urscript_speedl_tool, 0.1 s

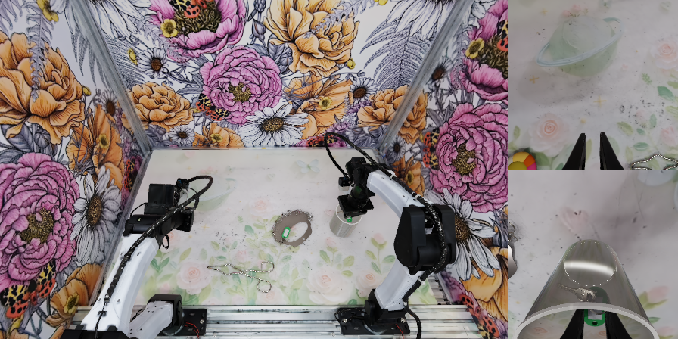R 343 796 460, 1 100 1, 99 -1 14, 20. L -221 711 413, 12 80 59, 98 0 -19, 14. Camera 886, 0 76 65, 100 0 0

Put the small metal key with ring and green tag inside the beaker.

speedl(in_tool([0.002, 0.005, 0.002, 0.00, 0.00, 0.00]), a=5) # right
rq_move(215) # right
speedl(in_tool([0.000, 0.000, 0.000, 0.00, 0.00, 0.00]), a=5) # left
rq_move(215) # left
